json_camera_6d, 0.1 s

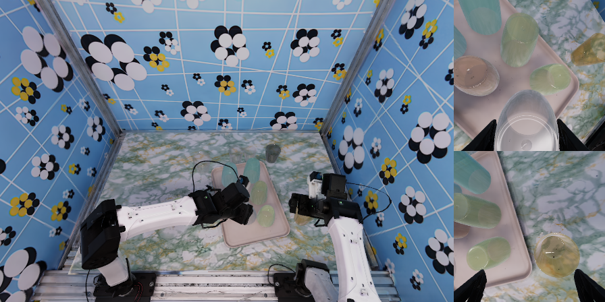R 275 197 772, -10 18 98, 98 19 6, 91. L 60 211 782, 49 21 84, 81 24 -54, 61. Camera 876, -1 -63 -77
{"right": {"position": [0.275, 0.197, 0.772], "rotation": [0.173, -0.965, 0.199, 0.980, 0.189, 0.064], "gripper": 0.091}, "left": {"position": [0.060, 0.211, 0.782], "rotation": [0.314, -0.948, 0.055, 0.811, 0.237, -0.535], "gripper": 0.061}}

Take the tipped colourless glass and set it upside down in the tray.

{"right": {"position": [0.301, 0.226, 0.783], "rotation": [0.123, -0.963, 0.238, 0.991, 0.108, -0.074], "gripper": 0.091}, "left": {"position": [0.054, 0.239, 0.805], "rotation": [0.455, -0.888, 0.068, 0.831, 0.397, -0.389], "gripper": 0.020}}
